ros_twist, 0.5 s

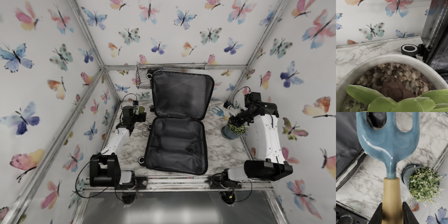R 287 -331 300, 37 8 -93, 56 -81 15, 25. L 419 270 221, 85 -15 -51, -18 -98 0, 86. Camera -116 65 897, 63 0 -78, -1 -100 0

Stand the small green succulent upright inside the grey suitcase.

right_twist: {linear: {x: -0.052, y: 0.091, z: -0.032}, angular: {x: -0.01, y: 0.00, z: -0.02}}
right_gripper: {position: 0.015}
left_twist: {linear: {x: -0.054, y: -0.087, z: 0.005}, angular: {x: 0.00, y: 0.00, z: -0.23}}
left_gripper: {position: 0.056}
